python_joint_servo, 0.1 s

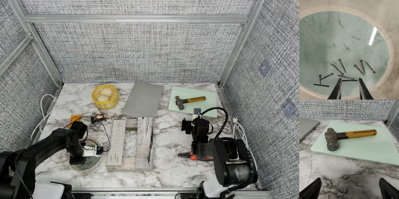R joints 3 89 22 42 5 2, 386 -307 74, 90 -7 -42, -6 -100 5, 92. L joints -8 80 38 -50 0 72, 186 277 15, -3 1 -100, -99 -17 3, 23. Camera -131 -64 872, 64 0 -77, 0 -100 0
right.servo_j([0.047, 1.558, 0.385, 0.735, 0.090, 0.027])
right.gripper.move(0.092)
left.servo_j([-0.144, 1.392, 0.668, -0.872, 0.002, 1.255])
left.gripper.move(0.023)

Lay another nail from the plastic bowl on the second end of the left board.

left.servo_j([-0.136, 1.347, 0.698, -0.934, 0.007, 1.264])
left.gripper.move(0.016)
